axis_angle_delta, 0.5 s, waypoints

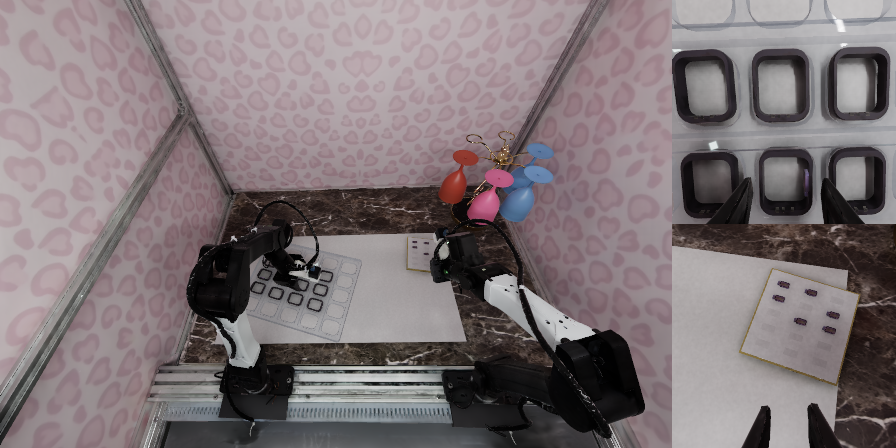R 315 -221 108, 57 12 -81, 21 -98 0, 27. L 289 217 30, -12 -33 -94, -96 29 3, 48. Camera -117 36 887, 60 6 -79, 4 -100 -5

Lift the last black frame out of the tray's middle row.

right position: 3.1 -0.1 -1.4; rotation: 0.05 -0.79 -0.61 10.8; gripper: 3.0
left position: -0.2 -2.0 3.0; rotation: -0.16 -0.93 0.33 1.9; gripper: 4.8
